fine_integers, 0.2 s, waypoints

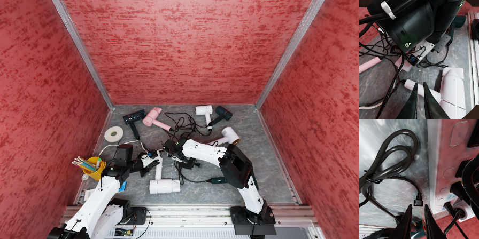R 255 -25 52, 18 -30 -94, 93 -26 26, 24. L 219 158 140, 38 -74 -56, -91 -39 -10, 13. Camera -90 44 877, 62 0 -78, 0 -100 0
25549,-2504,5236,22441,16462,-518,2383,21857,15805,13999,20037,-13990,11508,1300

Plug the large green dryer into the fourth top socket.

24908,-3312,5444,22274,16798,-1243,2400,21858,15801,14008,20015,-13992,11522,1288
